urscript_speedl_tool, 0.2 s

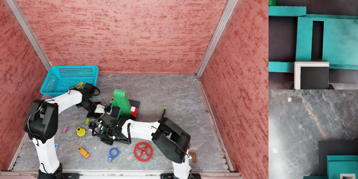R -162 829 331, -50 86 13, 25 0 97, 22. L -189 837 464, 47 88 -7, -21 4 -98, 33. Camera 882, 1 78 63, 100 -1 0

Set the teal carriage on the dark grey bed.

speedl(in_tool([0.001, -0.002, 0.001, 0.00, 0.00, 0.00]), a=5) # right
rq_move(210) # right
speedl(in_tool([0.003, -0.004, 0.002, -0.03, -0.01, -0.05]), a=5) # left
rq_move(181) # left
